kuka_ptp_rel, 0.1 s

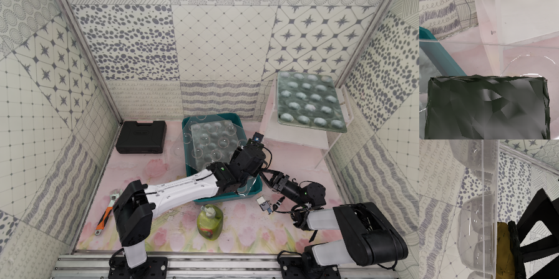R joints 9 83 11 85 -47 -105, 282 -138 213, 56 82 14, -41 12 91, 4. L joints -61 103 86 -14 -32 -10, 332 -101 256, 81 -38 -45, -47 -88 -10, 51. Camera -119 55 884, 64 0 -77, 0 -100 0

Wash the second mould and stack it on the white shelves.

R: PTP_REL {A1 -0.04, A2 -0.11, A3 0.01, A4 -0.11, A5 0.01, A6 0.03}
R: GRIP(0.0)
L: PTP_REL {A1 0.04, A2 2.60, A3 4.44, A4 -1.88, A5 -0.03, A6 -0.03}
L: GRIP(46.6)
